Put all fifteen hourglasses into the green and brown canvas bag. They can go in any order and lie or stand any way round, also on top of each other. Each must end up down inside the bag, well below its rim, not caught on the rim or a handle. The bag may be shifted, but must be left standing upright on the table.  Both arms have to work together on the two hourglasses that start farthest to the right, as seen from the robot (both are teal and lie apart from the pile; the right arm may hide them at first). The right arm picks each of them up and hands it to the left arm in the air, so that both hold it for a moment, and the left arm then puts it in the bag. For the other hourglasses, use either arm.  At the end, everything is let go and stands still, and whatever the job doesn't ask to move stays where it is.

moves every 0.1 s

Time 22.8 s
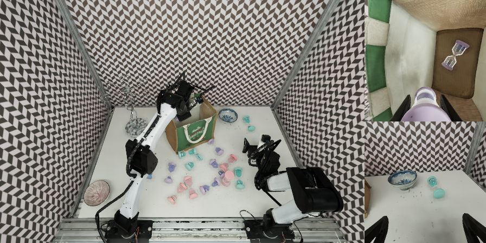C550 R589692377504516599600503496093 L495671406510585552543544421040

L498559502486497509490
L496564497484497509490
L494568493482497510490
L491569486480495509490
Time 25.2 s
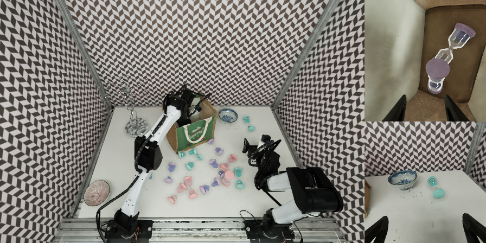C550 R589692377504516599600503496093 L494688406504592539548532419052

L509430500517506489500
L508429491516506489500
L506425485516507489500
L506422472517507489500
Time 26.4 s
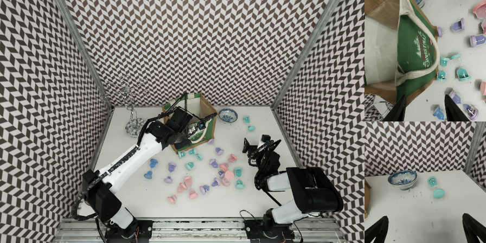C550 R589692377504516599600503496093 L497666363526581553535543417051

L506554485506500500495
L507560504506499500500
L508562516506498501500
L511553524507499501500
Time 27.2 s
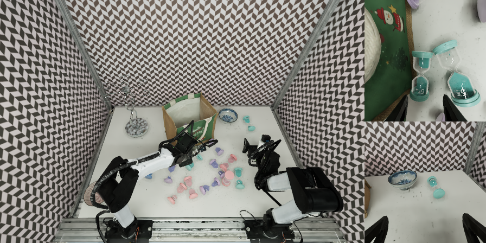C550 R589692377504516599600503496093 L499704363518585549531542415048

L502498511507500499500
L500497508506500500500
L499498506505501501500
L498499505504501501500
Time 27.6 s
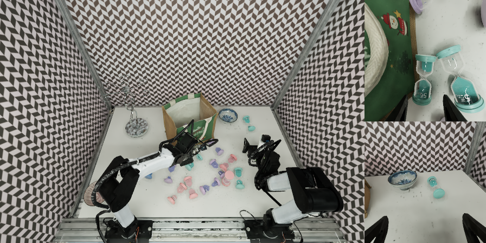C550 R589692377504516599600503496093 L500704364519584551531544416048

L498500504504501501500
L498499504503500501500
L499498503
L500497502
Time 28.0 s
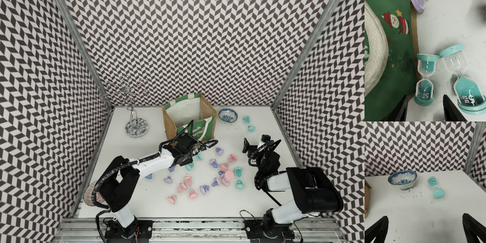C550 R589692377504516599600503496093 L499704365518583553531546417048

L500498501
hold
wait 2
L501503502
L502506504
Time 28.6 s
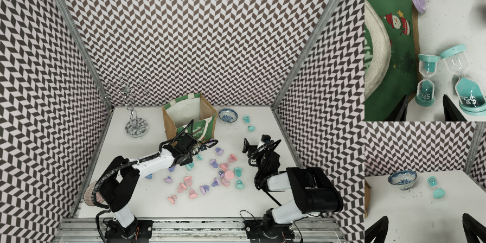C550 R589692377504516599600503496093 L499704365518582554531547417048

L503516509498499500500
L503525512496499500500
L504530514494499501500
L507525515495499500500
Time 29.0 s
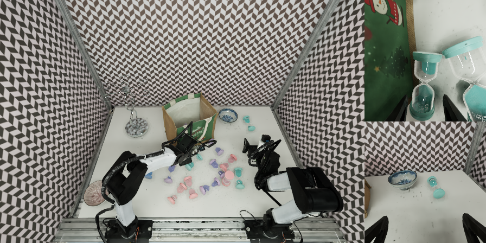C550 R589692377504516599600503496093 L497713368513585550531544416048

L512515514497500498500
L514510513498501497500
L512505509498502497500
L511504507498502498500
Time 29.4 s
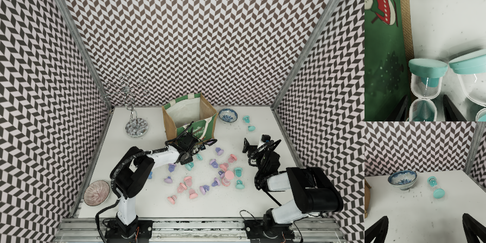C550 R589692377504516599600503496093 L499717371513587548532543415048

L509501504498502498500
L508500503
L507500502
L506500501
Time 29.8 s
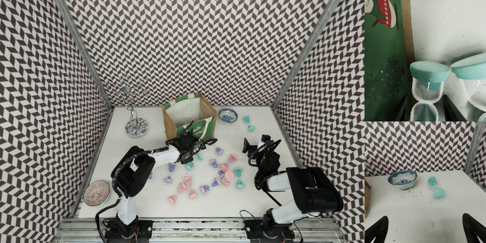C550 R589692377504516599600503496093 L499717372513586548532543415048

L506500501
L506500501
L505501500499501499471
L502501499499501500471
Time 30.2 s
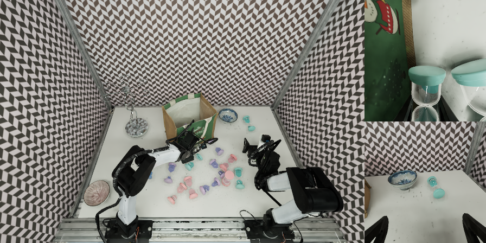C550 R589692377504516599600503496093 L501717373515586548531542415033

L501502498499500500485
L500502498499500500487
L500502498499500500487
L500502498499500500487
R497504500498499499500 L500496499502499499490
R494508500495498499500 L500491500505499499490
R487513499492495497500 L493479492510500502490
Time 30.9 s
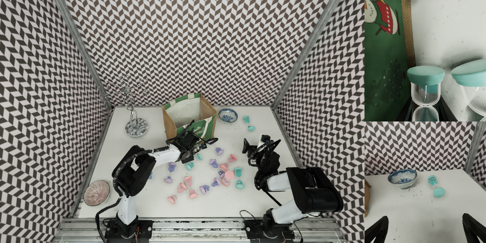C550 R589694377503518598600502496093 L501717373515586548531542415032

R479516500489492496500 L485467484516502506490
R471514501488488495500 L474455464512509513490
R465513502487486495500 L469445455508516519490
R462513501485484494491 L471426466506514512490
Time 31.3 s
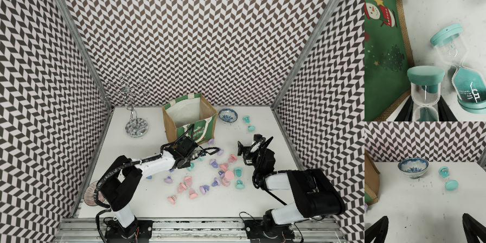C550 R580698377493529596600499507091 L496705361513584552517550415032

R460516500484483494491 L472419475503511506490
R460517498483483494489 L474414487501506500490
R460519496482483494493 L478407495500503494490
R460519495481483494490 L478409505499499491490
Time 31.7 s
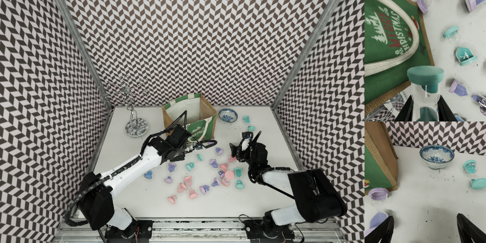C550 R568701377479543588597497525077 L490678360517582554514552416032

R460518494481483494493 L476414510498496489490
R461517494482483494491 L473433526497490491490
R461519493481484494494 L472452540495485493490
R465521492482485494490 L472479554492482497490
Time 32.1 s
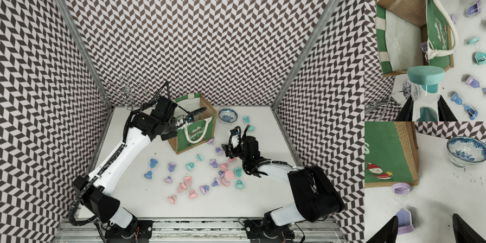C550 R555702378468556577591497540065 L482653373520580557531550419032

R468519492483486495493 L472493560492479497490
R475516493486489496493 L474498554495481497490
R479513494488491497500 L477495546498483497490
R484510495491493497500 L485491530501488497490
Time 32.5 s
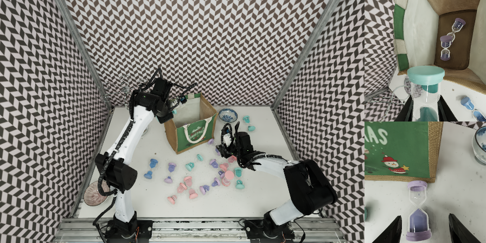C550 R548705377462565566587500550057 L475654392510583554546544423032

R488507496494494498500 L490489520503492497490
R493505497496496498500 L494491508503495498490
R495504498497497499500 L495492503503496499490
R496503499498498499500 L497492503503497499490
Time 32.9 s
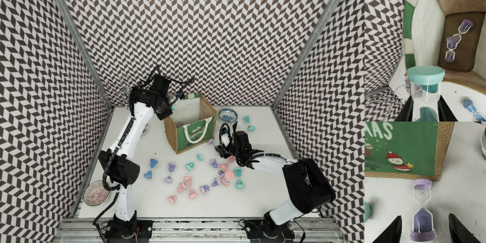C550 R546706376461567563586500552057 L473654395509583555550544425032

R495503499 L497492503503498499490
R496502500 L498492503503498499490
R496502500 L498492503503498499490
R497502500 L498493503503498499490
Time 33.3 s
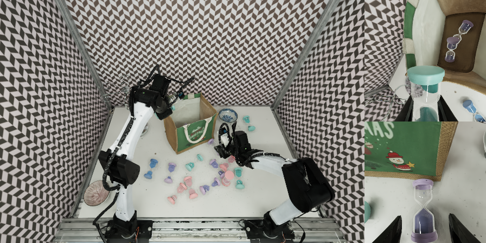C550 R546706377461568563585500552057 L473653395509583555550544426032

R498501499 L498494503503498500490
L498495502
L499495502
L499496502
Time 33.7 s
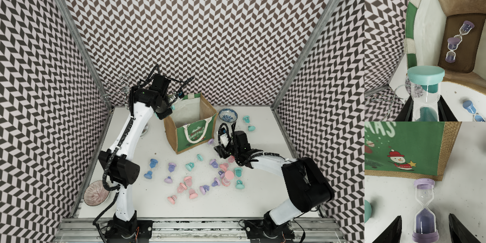C550 R545707376461568562585500553057 L473653395509583556551544426032

L499496502
L499497501
L500498499
L500498499
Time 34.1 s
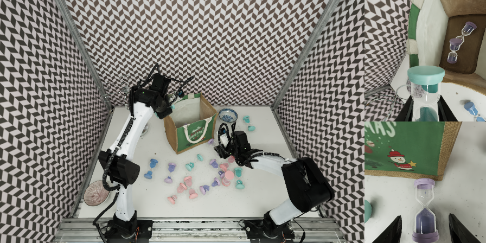C550 R545707376461568562585500553057 L473652396509582557552545427032

L500499498
L500499498
L500499498
L500499498
L500499498
L500499498
L500499498
L500499498
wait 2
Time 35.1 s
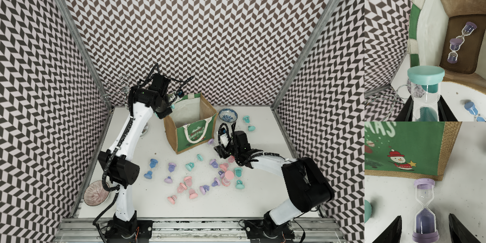C550 R545707376461568562585500553057 L473652396509581557552546428032

hold
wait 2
R499500502 L509498504500497495490
R498501504501500501500 L517495508502494491490
R495504508502500501500 L540491517503490481490
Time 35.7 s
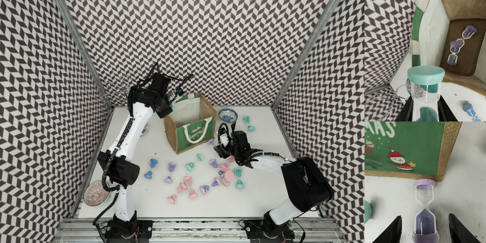C550 R545707377461568562585501553057 L474649396510580559557544430032

R493507511503500501500 L563492526504488472490
R491510514503499502500 L572518533496486468490
R490511516503499502500 L570545534488485468490
R491511517503500502500 L555564530481485472490
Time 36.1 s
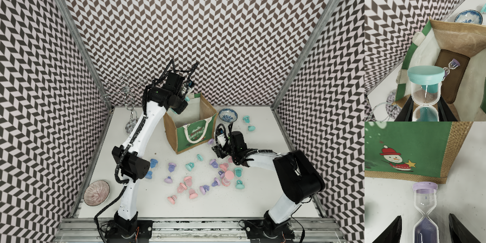C550 R543712380460568561584501554057 L494652403524576560574526438032

R491511516503500502500 L544568526480486475490
R491509513503500502500 L535560520482487479490
R492508512503500502500 L532551517485488481490
R494506510503500502500 L529551514486490483490
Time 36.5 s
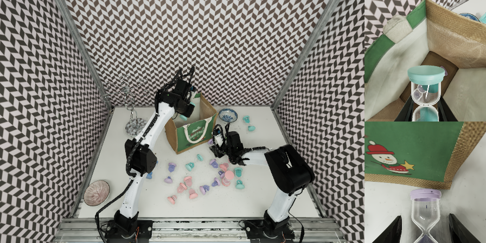C550 R541717383459568561584501555057 L503670408530581550585501447032

R495504508 L528554514486491485490
R496503506 L527557512487493487490
R497502504 L527560512487494489490
R498500504 L525563510489498491490
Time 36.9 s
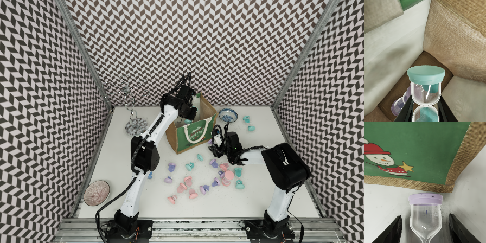C550 R540719384459567562584500555057 L508682411535583544588486455032

R499499503 L525563508491501492490
R499499502 L520558505493504494490
L516552505495505495490
L512542503497505496490
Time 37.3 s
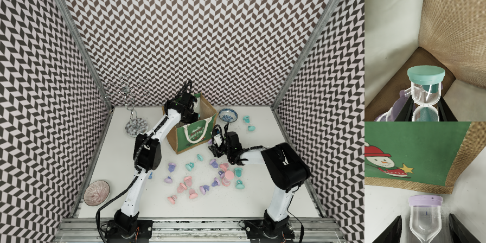C550 R540718384459566562584500555057 L511695411539584538587479456032

L508536502497504498490
R500501500499500500461 L507527502498504499521
R500501500499500500461 L507519503499503499521
R500501500499500500480 L506519502498503499516
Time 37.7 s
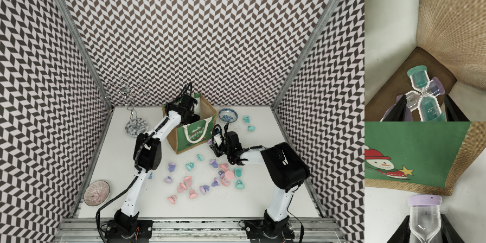C550 R540718385458566563584501555035 L513698412541583538586478455052

R500501499499500500484 L504521500497503500500
R500501499499500500484 L504522498497503500500
R500501499499500500484 L504522498497503501500
R503499493498500499490 L498518498496500504500
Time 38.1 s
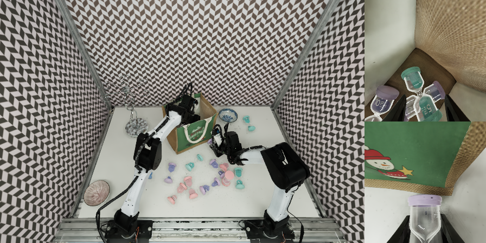C550 R540718385458566563584501555035 L514700412542583537586477454052

R507496488496499498490 L491511497497497507500
R514483476494500497490 L486489498499491509500
R521470466493500495490 L482465500503486510500
R522455466495500494490 L480449500505482508500
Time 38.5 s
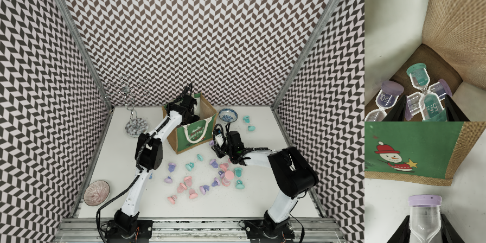C550 R542712379460569559584502555035 L511699412535586539590482459052

R520449472496500493490 L477444497505479506500
R521454475495500491490 L472441492504476505500
R522456477494500489490 L469431491506474504500
R523455476494501488490 L468422488509473503500
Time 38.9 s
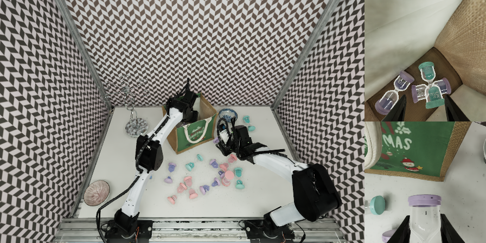C550 R545696373462573557583500556035 L506689412522586546596488477052

R524454475494501487490 L466421483510472504500
R525453473494500487490 L462423473511470506494
R525453471494500486490 L458426467511468508494
R524452471495500487490 L452431456510464508493
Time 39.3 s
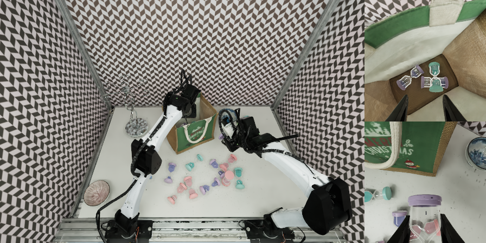C550 R549680369469578554583494555035 L500671405506582556600493500046

R524451472496500487490 L446435450510461508500
R522456475497499489490 L444451449507461507495
R519461477498499491490 L444467451505463506500
R515472481499499493490 L453483462502471506500
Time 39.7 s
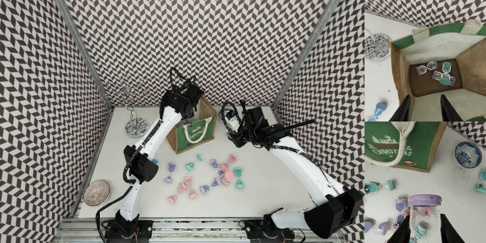C550 R553665365475581552582489556035 L490659392484579559595496530041

R512479486501499494490 L462491472501479506500
R509486490502500496490 L474490483502486505500
R507490492502500497490 L480488486502491504500
R506490494503500498490 L484483489504494503500
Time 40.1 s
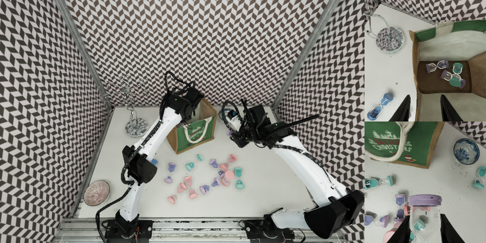C550 R555664363477583550582488556035 L485661389476580555591499541041

R505489495504500498490 L485483491504495503500
R505488496504500499490 L486483491504496503500
R505488497504499499490 L486481492504496503500
R504489497504499499490 L488483492503497502500
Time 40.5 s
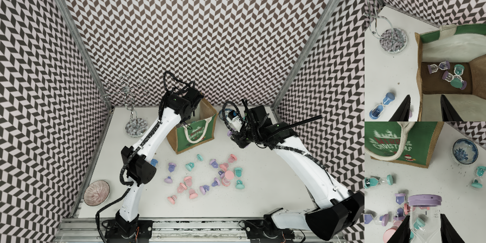C550 R555662362477583552582487556035 L483658388473578556590500543041

R503493499 L491489494502498502500
R502498500 L496495498
hold
R501502501 L501502501
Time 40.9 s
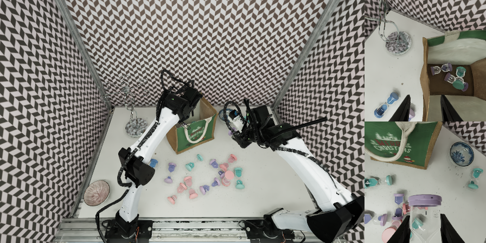C550 R556660361478581554581485556035 L481656386471577557590500545041

L502502501
L502502501
L502502502
L502502502
L502502502
L502502502
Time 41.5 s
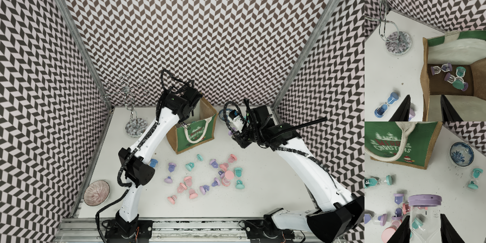C550 R556660361478581554581485557035 L481655386472577557590500544041

L502503501
L501504501
L501504501
L501504501
L501504501
L501504501
L501504501
L501504501
L501503501
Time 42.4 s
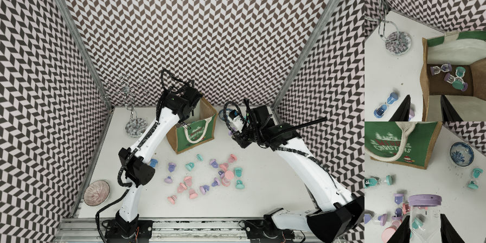C550 R556660361478581554581485557035 L481656387472577557590500544041

L501503500
L501502500
hold
hold
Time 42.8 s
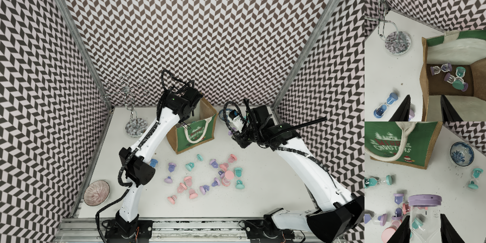C550 R556661362478582553581485557035 L482656387472577557590500544041

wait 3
L501500503501500499500
L501501506502500498500
L502509511502501498500
L502517514
L499519514
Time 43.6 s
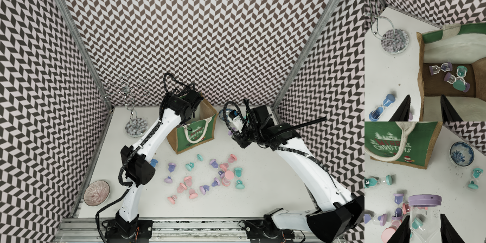C550 R556661362478582553581485557035 L483663389472578556590502544041

L496515514503501498500
L495508511504501498500
L496499508505501497500
L496490505506501497500
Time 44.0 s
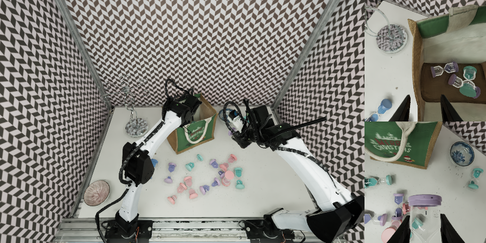C550 R556661362478582553581485557035 L482672392470579554590504543041

L496486502505500497500
L496485500504500497500
L496486500503500498500
L495486499503500498500
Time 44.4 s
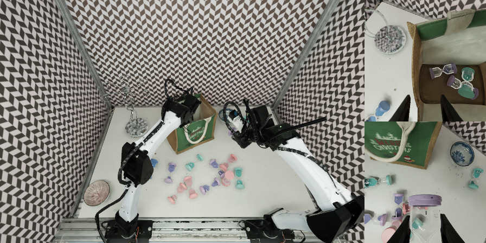C550 R556661362478582553581485557035 L482672392471578555590503543041

L495486499503500498500
L495486499503500498460
L495487498503500498460
L496488498502500498483
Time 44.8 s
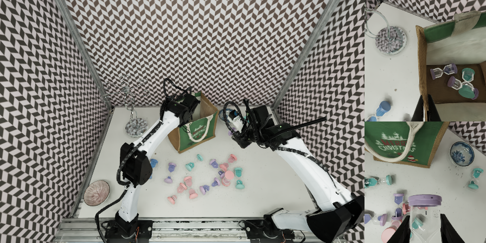C550 R556661362478582553581485557035 L481671392472578556590501543004

L499491499
L499493499
L499493500
L501492501502503500497
L503491501503506499497
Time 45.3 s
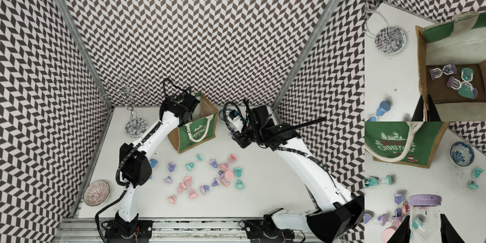C550 R556661362478582553581485557035 L481670392473578556591501542004

L506490500503512499497
L508490500503518499497
L509492499502521499497
L510495498502523499497
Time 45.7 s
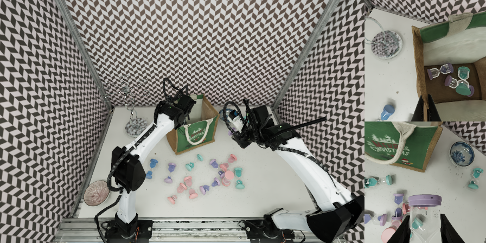C550 R556661362478582553581485557035 L481668390481578560596501530004

L511498498502521500497
L512501499501519500497
L512501501501515499497
L511502502501511499497
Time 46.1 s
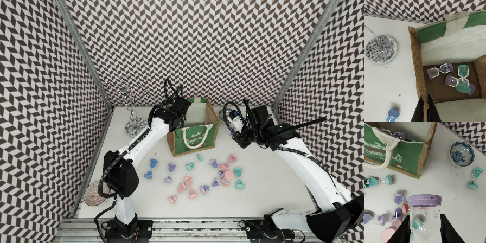C550 R556661362478582553581485557035 L481668389489578562599501515004

L510502502501508499497
L509501502501506499497
L509500503501504498497
L508500503501504498497
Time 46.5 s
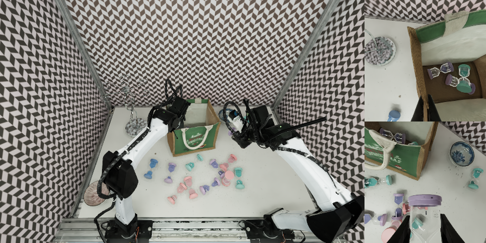C550 R556661362478582553581485557035 L481669389491578562599502512004

L508500502501503498535
L507500502501503498535
L504501502500501499523
L501503501
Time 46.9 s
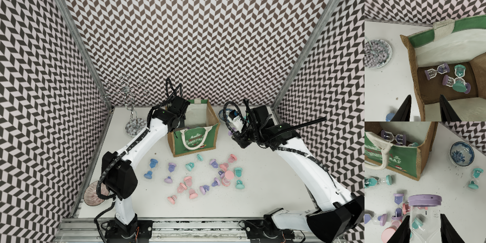C550 R556661362478582553581485557035 L483668390495577564600499509038

L499505500
L499505500
L499505500
L499505500
L499505500
L499504500
L499504500
L500504501
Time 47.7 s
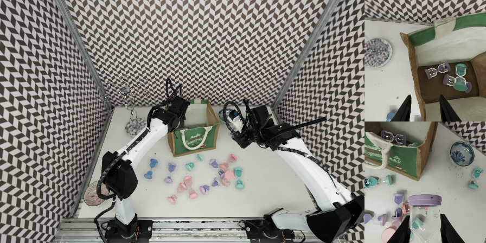C550 R556661362478582553581485557035 L483668389494577563600500509038

L500502502
hold
L500498501
L499498501
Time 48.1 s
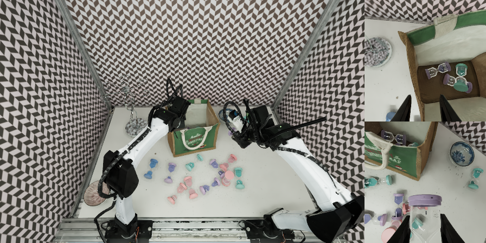C550 R556661362478582553581485557035 L483669389494578562600500510038

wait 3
R497498502500497498490 L498495493499500501500
R494497504501493496490 L496491486496499502500
R486490512504486492490 L495474473494503499500
R479480519507480490490 L495459463493508495500
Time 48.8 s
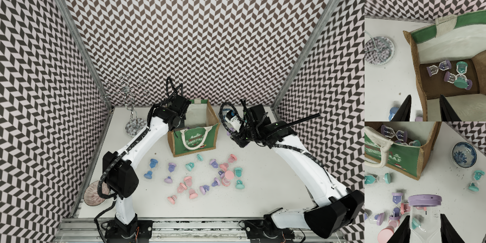C550 R554662364478583551576482562035 L482666387493580560600501509038

R469470528510474488490 L474471454488510493500
R464469532511471486490 L455484447484512492500
R462475534511470483490 L448517447478513497509
R462482534511470482490 L455547449474516502509
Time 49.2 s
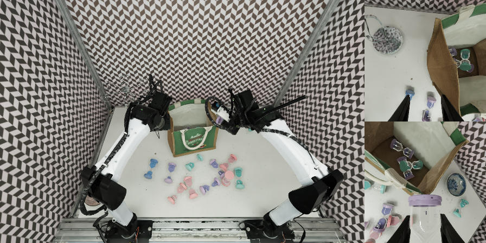C550 R542654377473580554554466577035 L467660375500586551600497506044

R464487533511471482490 L474572452471521505509
R466490533511473482490 L483581455470523505500
R470491530511476484490 L485576458473522503506
R473491526511479486490 L484569462476520501500
